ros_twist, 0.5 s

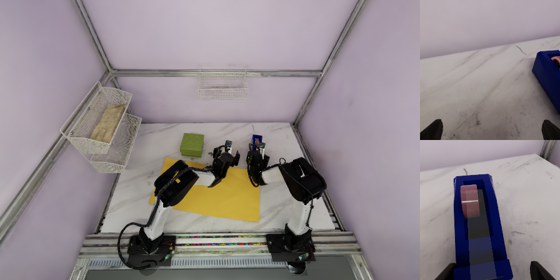R 445 -236 53, 85 -33 -41, -35 -94 3, 69. L 439 -56 104, 91 -30 -27, -32 -95 -1, 92. Camera -122 60 885, 63 -1 -78, -1 -100 1

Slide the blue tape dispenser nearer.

right_twist: {linear: {x: -0.027, y: 0.005, z: 0.106}, angular: {x: 0.00, y: 0.03, z: 0.00}}
right_gripper: {position: 0.070}
left_twist: {linear: {x: 0.000, y: 0.000, z: 0.000}, angular: {x: 0.00, y: 0.00, z: 0.00}}
left_gripper: {position: 0.092}
